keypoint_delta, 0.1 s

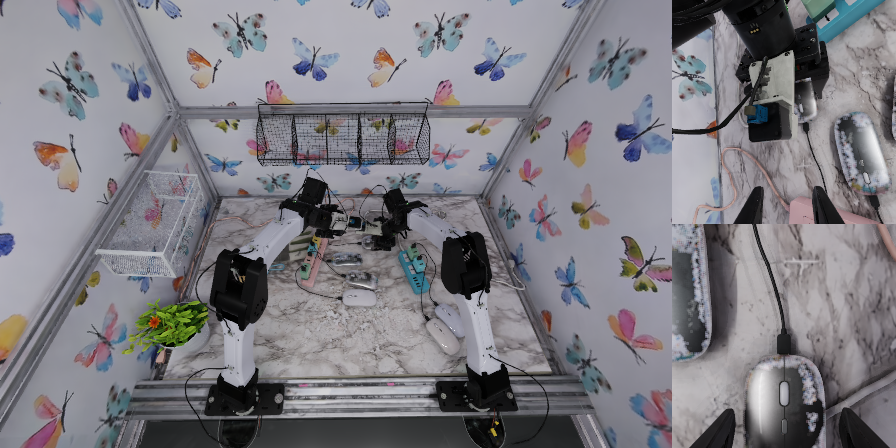R 140 846 601, -42 89 18, 5 -18 98, 69. L 25 710 559, 61 72 33, -15 52 -84, 31. Camera 884, 0 78 63, 100 0 0

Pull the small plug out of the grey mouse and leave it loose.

R500514501506504495507503504 L500502501500498504499502497
